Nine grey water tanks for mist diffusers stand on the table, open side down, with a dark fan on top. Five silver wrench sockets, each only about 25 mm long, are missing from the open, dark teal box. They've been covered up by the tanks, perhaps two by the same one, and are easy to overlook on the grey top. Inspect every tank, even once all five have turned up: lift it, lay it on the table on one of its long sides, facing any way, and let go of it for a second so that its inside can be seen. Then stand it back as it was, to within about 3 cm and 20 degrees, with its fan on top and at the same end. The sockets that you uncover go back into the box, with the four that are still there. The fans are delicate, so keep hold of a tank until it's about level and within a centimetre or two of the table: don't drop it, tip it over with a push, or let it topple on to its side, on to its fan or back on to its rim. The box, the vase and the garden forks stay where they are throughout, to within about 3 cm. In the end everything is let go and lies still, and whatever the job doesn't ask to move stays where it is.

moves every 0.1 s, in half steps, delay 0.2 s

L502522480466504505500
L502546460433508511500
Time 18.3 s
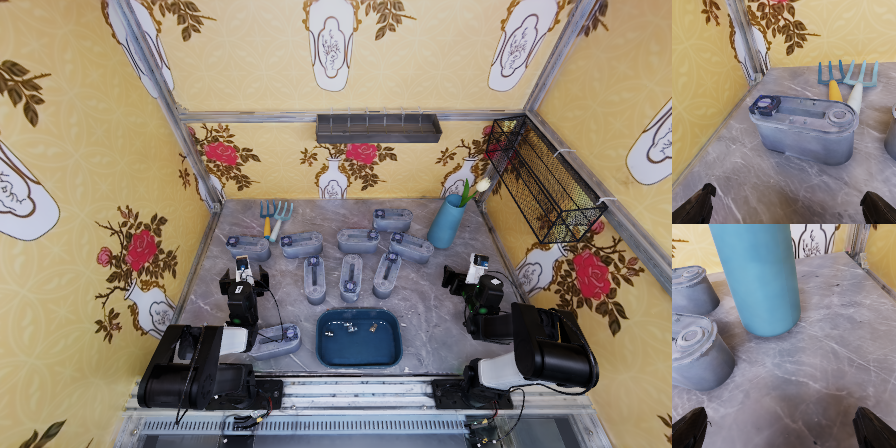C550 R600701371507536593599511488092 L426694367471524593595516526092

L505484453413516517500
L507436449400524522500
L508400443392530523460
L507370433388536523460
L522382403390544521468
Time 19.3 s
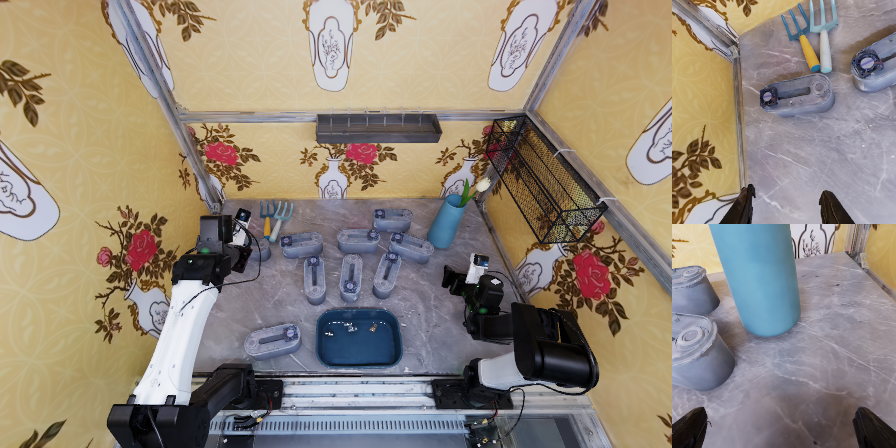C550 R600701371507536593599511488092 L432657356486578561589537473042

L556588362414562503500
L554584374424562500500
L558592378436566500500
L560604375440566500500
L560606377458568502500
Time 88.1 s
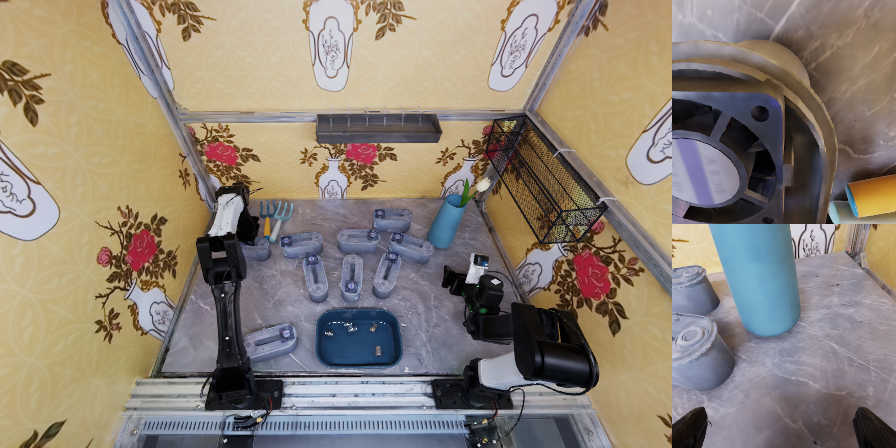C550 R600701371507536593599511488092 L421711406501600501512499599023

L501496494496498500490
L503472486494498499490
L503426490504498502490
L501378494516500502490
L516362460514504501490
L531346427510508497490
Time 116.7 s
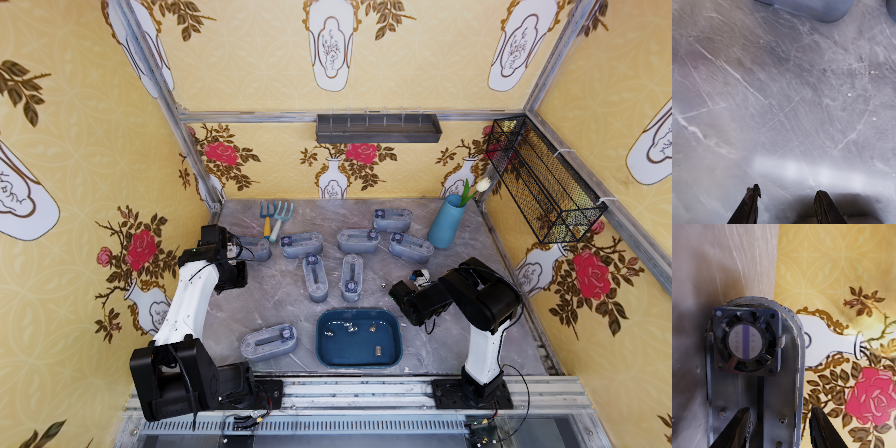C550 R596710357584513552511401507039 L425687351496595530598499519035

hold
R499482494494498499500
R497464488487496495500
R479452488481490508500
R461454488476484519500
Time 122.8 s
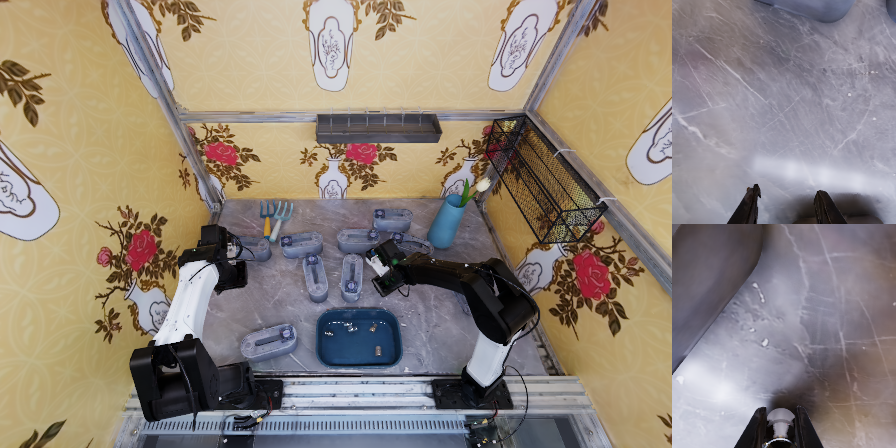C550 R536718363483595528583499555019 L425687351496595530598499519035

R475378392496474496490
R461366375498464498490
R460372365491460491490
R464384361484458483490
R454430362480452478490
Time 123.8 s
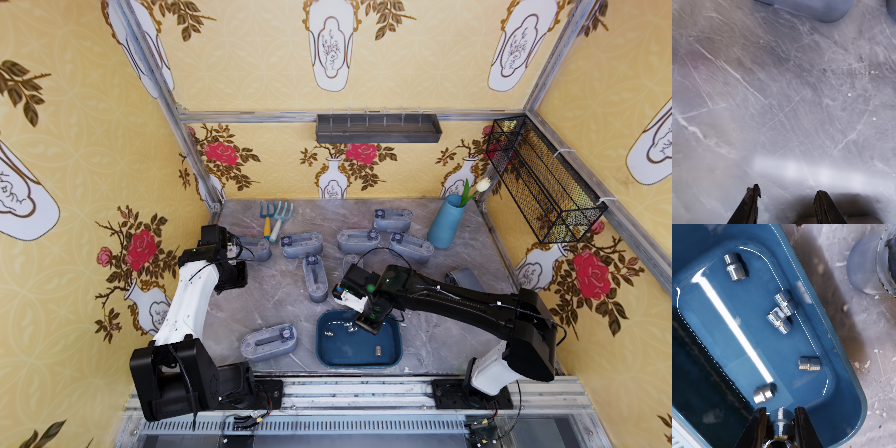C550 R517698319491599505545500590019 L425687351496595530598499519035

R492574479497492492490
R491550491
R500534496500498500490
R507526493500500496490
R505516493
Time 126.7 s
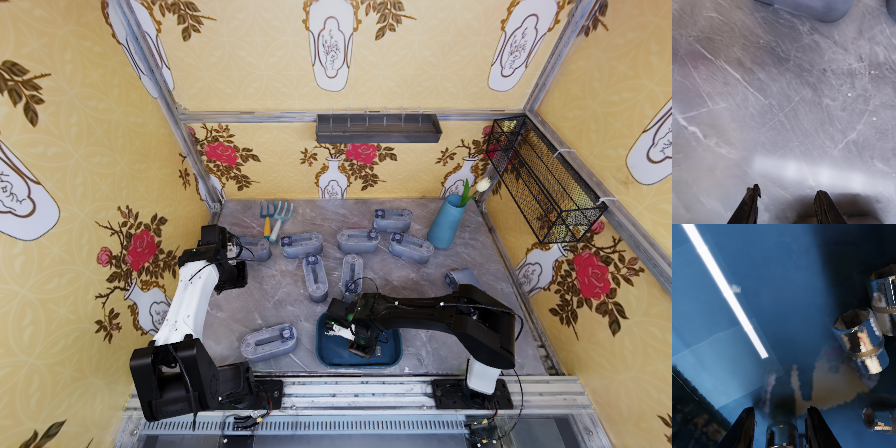C550 R518717312504600499539500592033 L425687351496595530598499519035

R598370573552506479500
R620364596570508473500
R634388613583512465506
R639410619591514463506
R642442616590520457500
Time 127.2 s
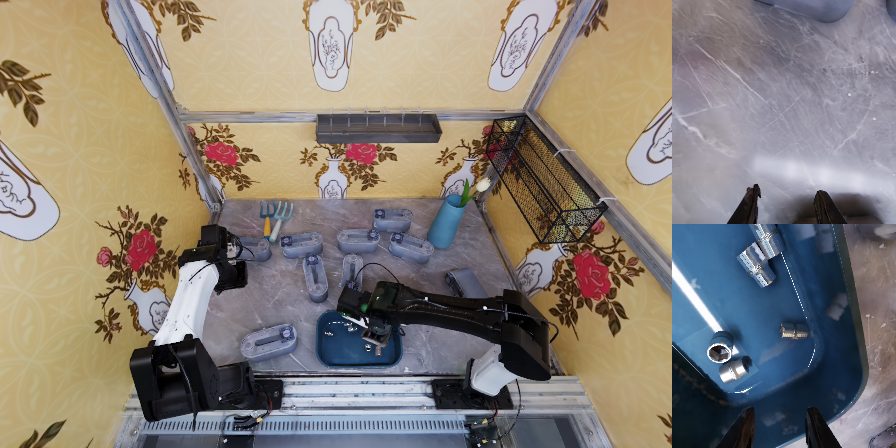C550 R532696324512595528540470587036 L425687351496595530598499519035

R640458613590524457500
R632462609590528459500
R629460602593530461500
R628458594591538461500
R627456588589544463500
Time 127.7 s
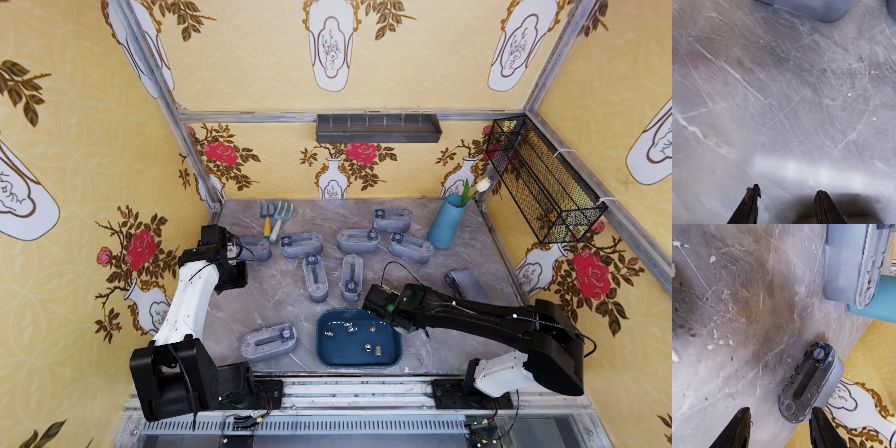C550 R560693341542565563532424556039 L425687351496595530598499519035

R625476582581552464500
R626502576572558461500
R598544556555546466500
R570568537542532474500
R540560520529518485500
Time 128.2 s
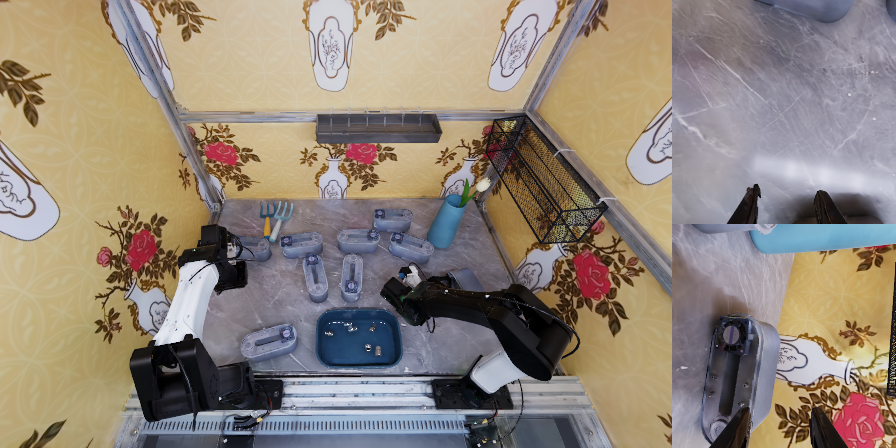C550 R587698356577525559518403517039 L425687351496595530598499519035

R528544515521512492500
R521522510518510496500
R521512506512510495500
R514504503510506495500
R509494505510504495500
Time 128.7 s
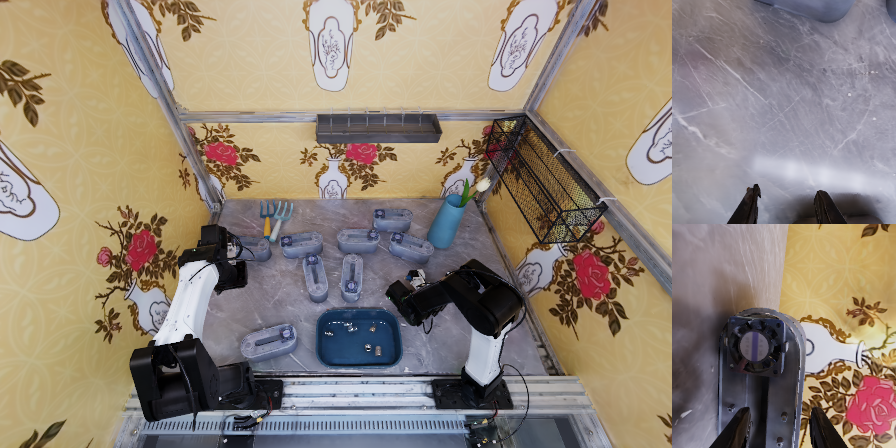C550 R593711357583517554513401512039 L425687351496595530598499519035

R507488505510502497500
R508488503510502495500
R508488503508504495500
R508486501507504493500
R506488501506502495500
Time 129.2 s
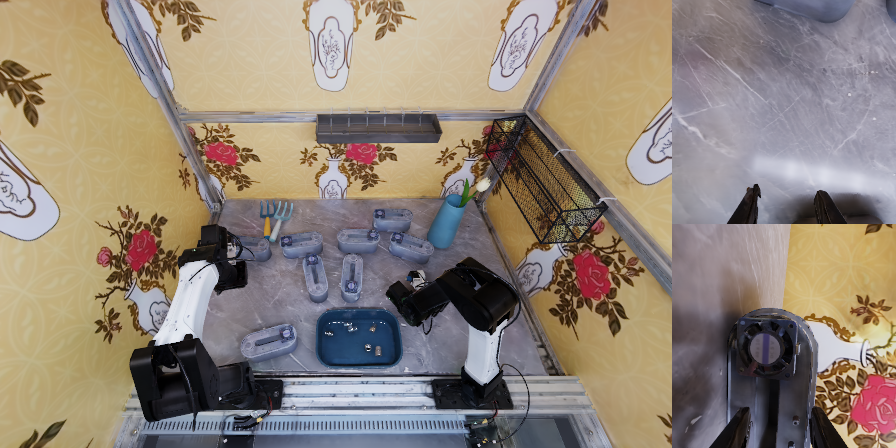C550 R594711357583516554513401509039 L425687351496595530598499519035

R504492502
hold
hold
hold
hold
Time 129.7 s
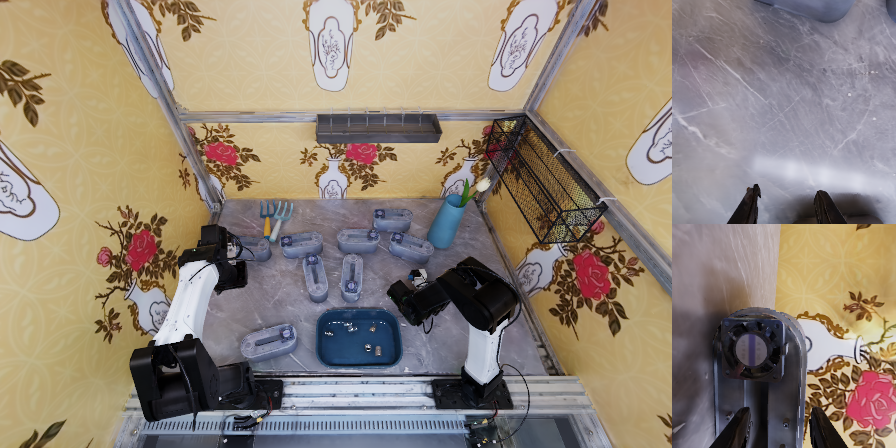C550 R594710358584513553511401507039 L425687351496595530598499519035

hold
hold
hold
hold
R514498499502506500500
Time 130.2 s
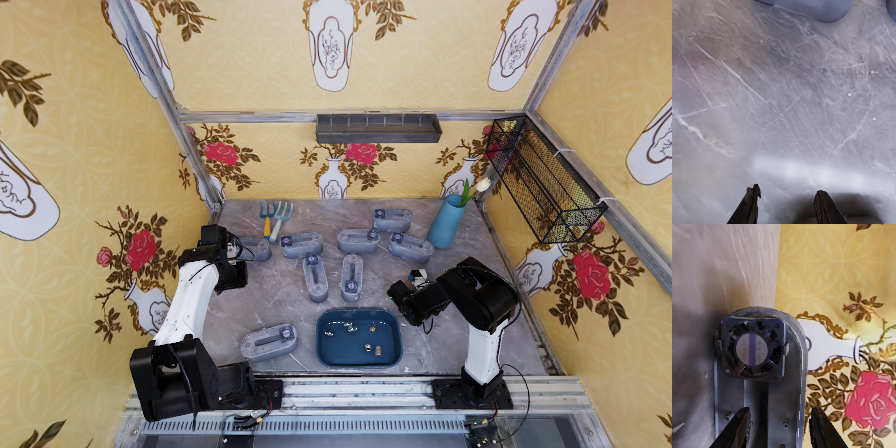C550 R594710358583513554511401508039 L425687351496595530598499519035

R528500495500512500500
R542500494500518500500
R546500493500520500500
R540500496502518500500
R536502496500514500500
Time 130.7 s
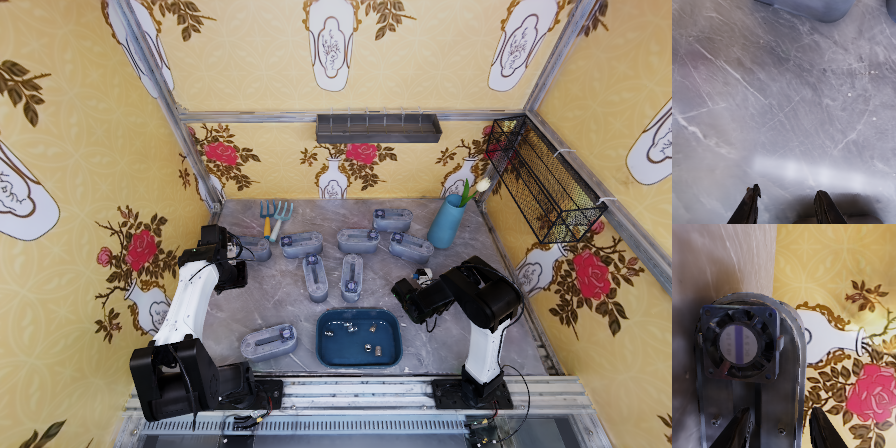C550 R601709357588513545512401506039 L425687351496595530598499519035

R528504497500512500500
R522504500500510500500
R510504503
R502504504
R498504504500500500461
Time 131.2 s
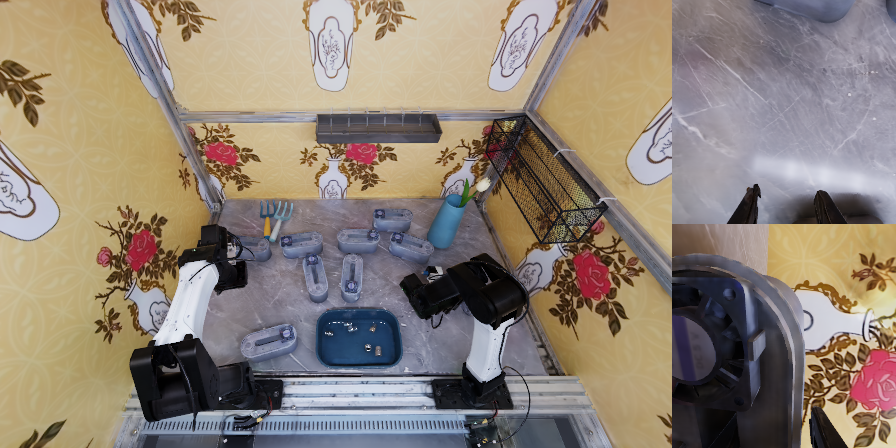C550 R607709356591513539512401505039 L425687351496595530598499519035

R498504502498500500461
R498506502498500500478
R500506502498500500477
R500506502498500500477
R499484494490500501490
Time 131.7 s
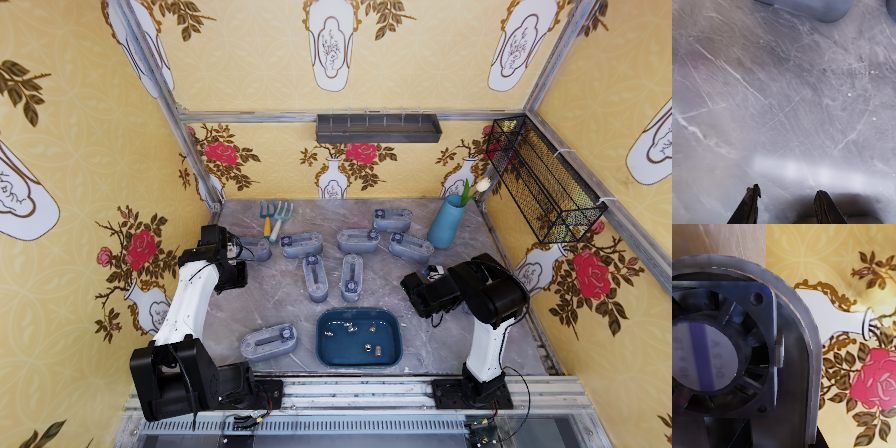C550 R606709356591513539512401504023 L425687351496595530598499519035

R500464484480500502490
R480418484482498520490
R462380486490496537490
R441352492500500558490
R431352489501504570490
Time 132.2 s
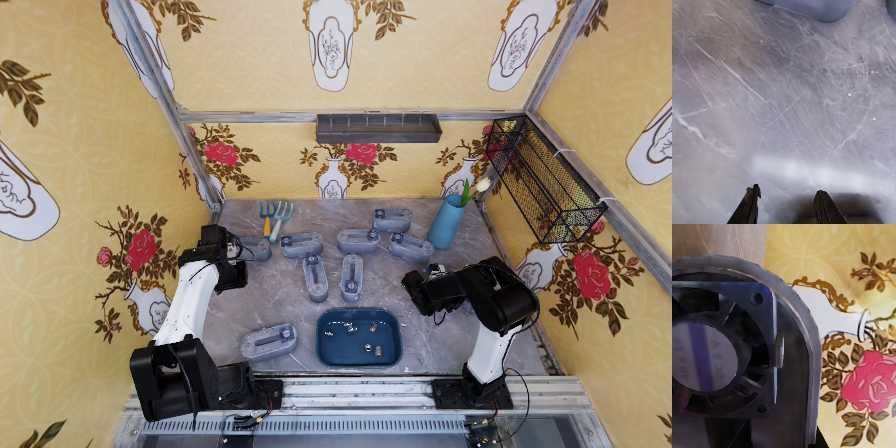C550 R603696357589524539523403507023 L425687351496595530598499519035

R405376494498508581490
R383400496495508589490
R353450501489510592490
R334492505485514594490
R318526512479520593490
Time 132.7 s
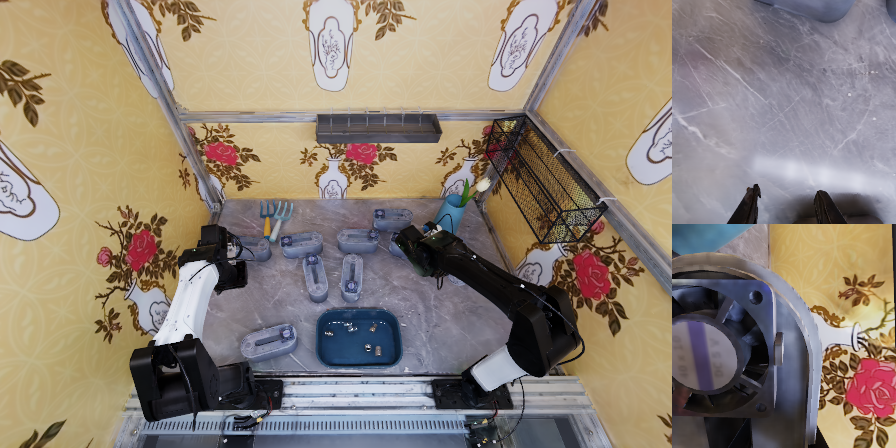C550 R583667364569557545565424496023 L425687351496595530598499519035

R307532519477524595490
R320560526482532596490
R334590529486538596490
R389636515483544586490
R423658516484548580490
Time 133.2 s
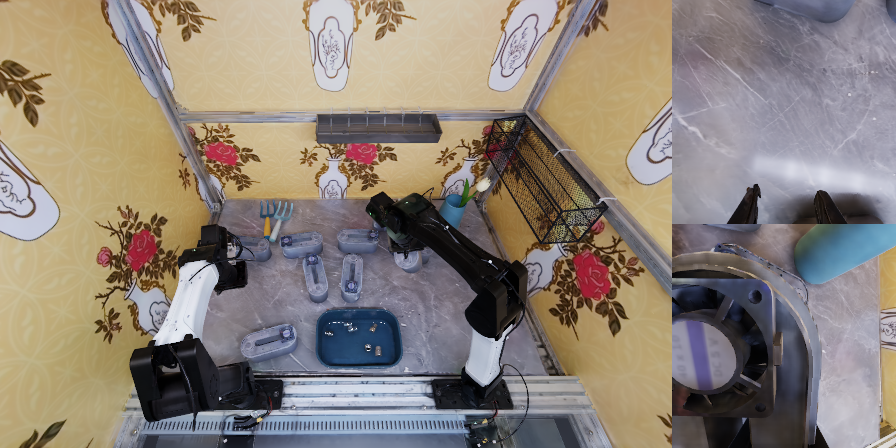C550 R550673373533589532594469489023 L425687351496595530598499519035

R461656508484542562490
R475634511489536549490
R471596515498522536490
R473578513501512526490
R475560509502504518490
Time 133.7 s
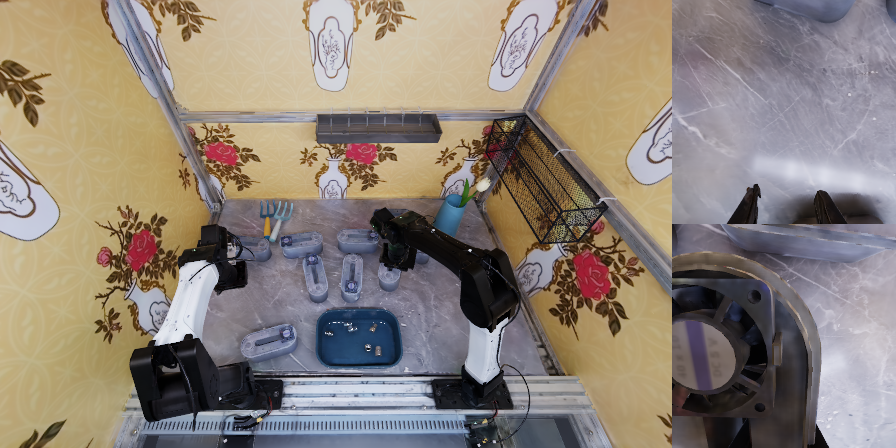C550 R548702372513598514594493466023 L425687351496595530598499519035

R481548506501502512490
R482536502501500510490
R486530497499500508490
R486522497499500508490
R486516497497500508490
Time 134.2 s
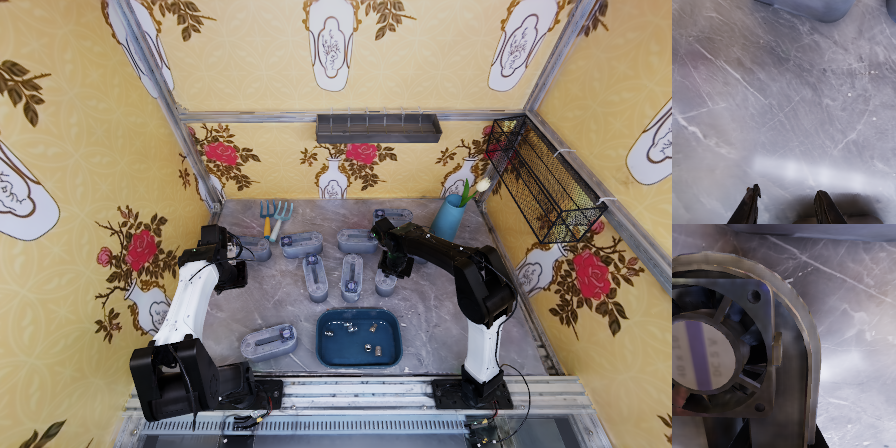C550 R547711372510599514593496464023 L425687351496595530598499519035

R486516497497500508514
R486516497497500506512
R486516497499500506511
R487514495497500506500
R490512497497500506500
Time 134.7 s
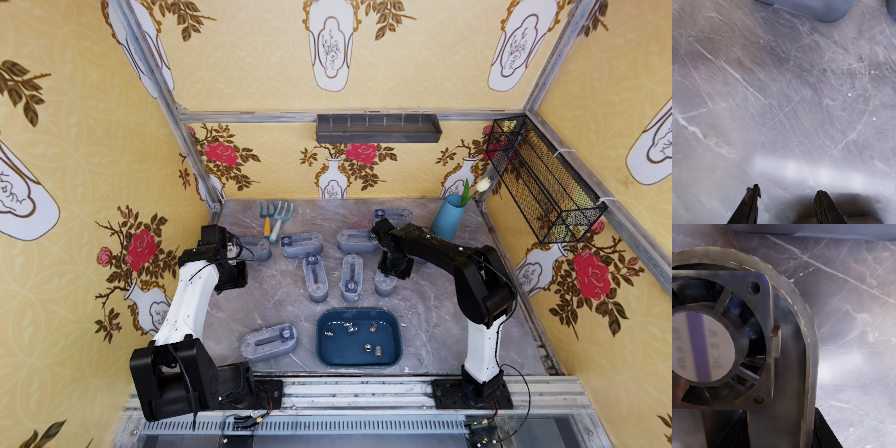C550 R547711372509599514593496464034 L425687351496595530598499519035

R492506499
R499482488496500500500
R506458479492498497500
R508430475491498495500
R506402477494498497500
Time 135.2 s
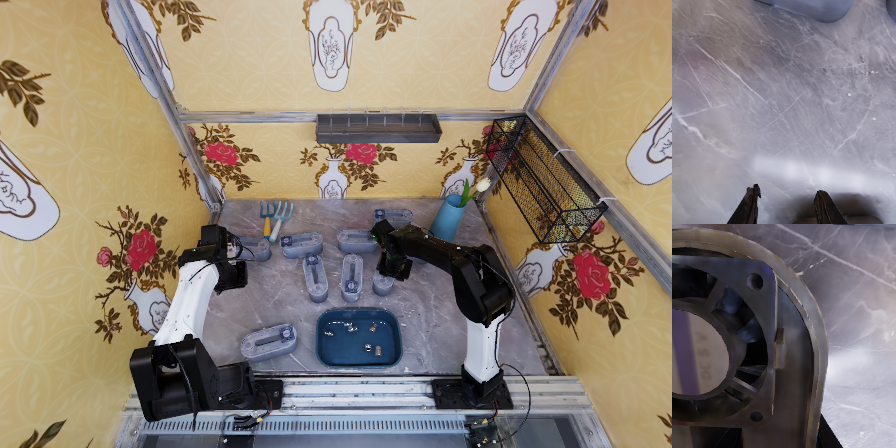C550 R546713371508599511593497464034 L425687351496595530598499519035

R484382504494492497500
R464370526494488497500
R439376554494466501506
R433410553488444501506
R447452535486422501500
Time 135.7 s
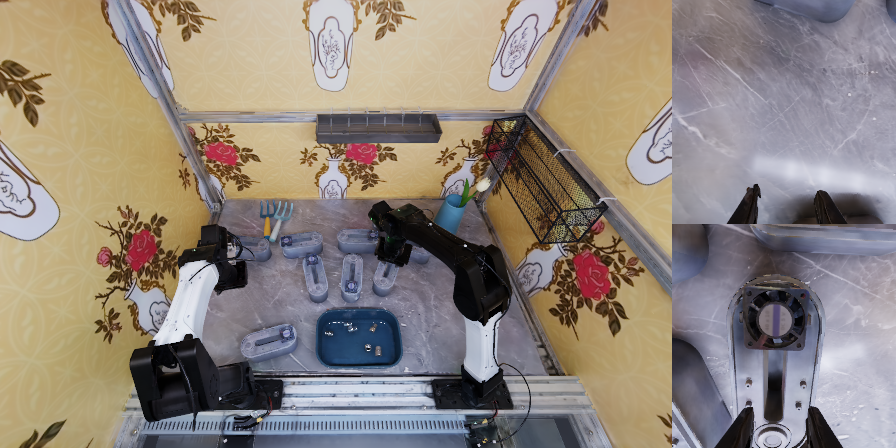C550 R537689382502599515595502470038 L425687351496595530598499519035

R458470522490410505500
R471476513499404506500
R470474519507402511500
R472480525513404511500
R473486529517404512500
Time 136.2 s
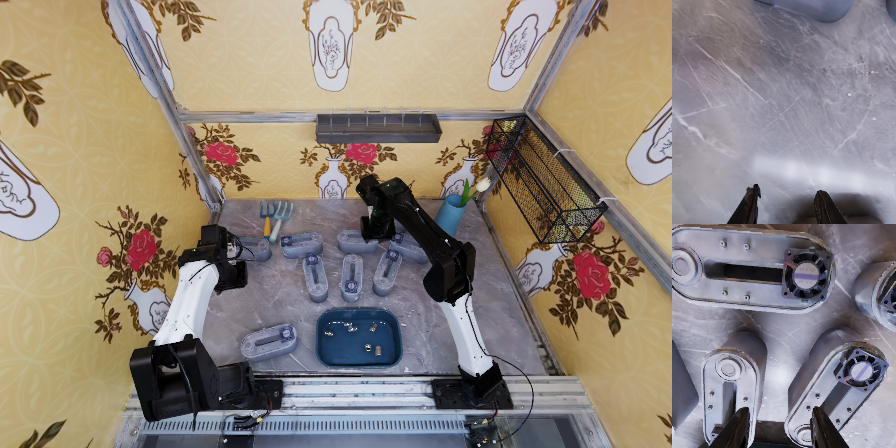C550 R526684389490599513599508515040 L425687351496595530598499519035

R473492529521404512500
R469492531525404514500
R467488535531404513500
R463488536536406514500
R462486538540408514500
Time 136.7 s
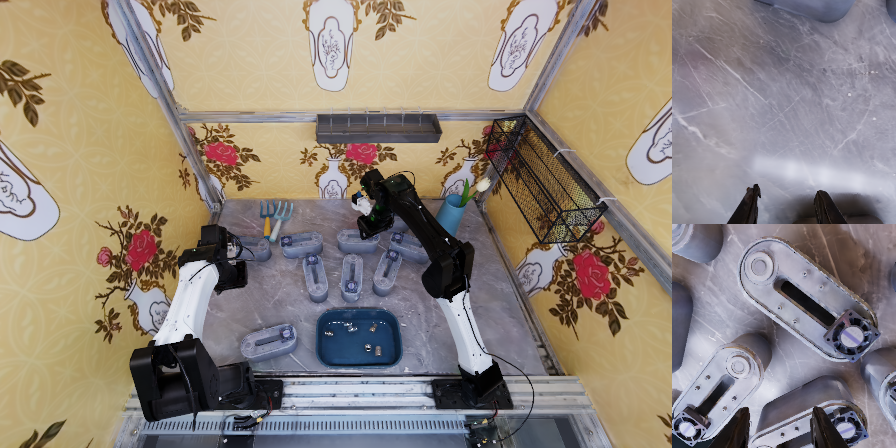C550 R522684393476596514576510564040 L425687351496595530598499519035

R462486538544408514500
R463498536543410512500
R465510532541410510500
R476526523531418509500
R483540514523424506500
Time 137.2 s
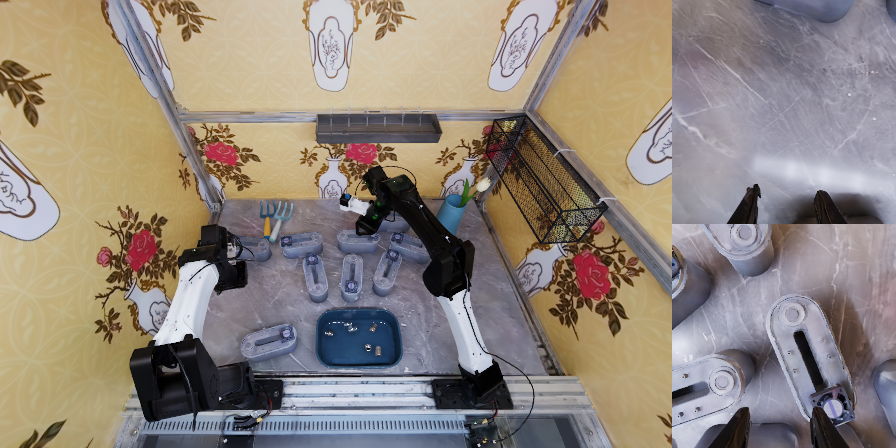C550 R517684399461590517533497594040 L425687351496595530598499519035

R488548505510446503500
R490548501502466502500
R488528499500480502500
R488512499502488504500
R488498501502492504500
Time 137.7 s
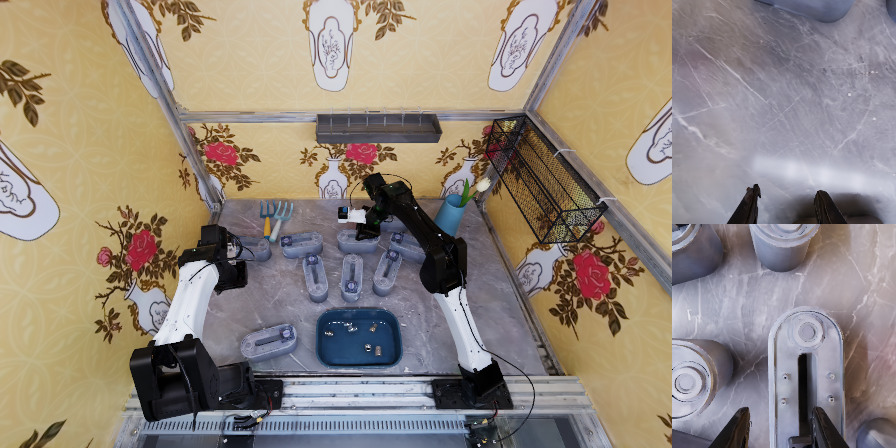C550 R517696400457590509505493600040 L425687351496595530598499519035

R492492499502494504500
R494490499502496504500
R496490496500496504500
R496490496500496504500
R496490496500496504500
